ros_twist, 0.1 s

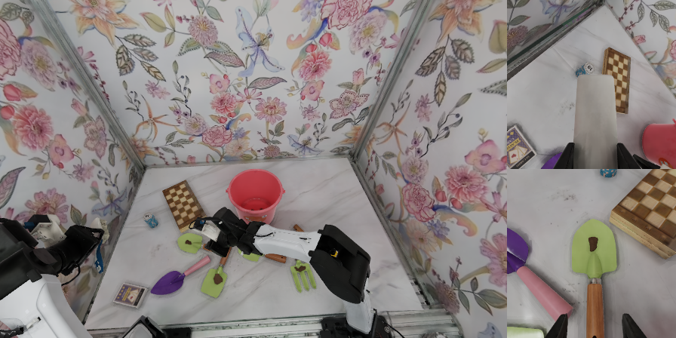R 274 150 93, 25 69 -68, 94 -33 0, 44. L 213 420 294, 71 7 -70, 55 -67 49, 33. Camera -58 -13 822, 68 -1 -73, -5 -100 -3

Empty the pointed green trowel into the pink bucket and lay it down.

right_twist: {linear: {x: 0.018, y: 0.030, z: -0.109}, angular: {x: 0.02, y: 0.02, z: 0.05}}
right_gripper: {position: 0.035}
left_twist: {linear: {x: 0.000, y: 0.000, z: 0.000}, angular: {x: 0.00, y: 0.00, z: 0.00}}
left_gripper: {position: 0.000}
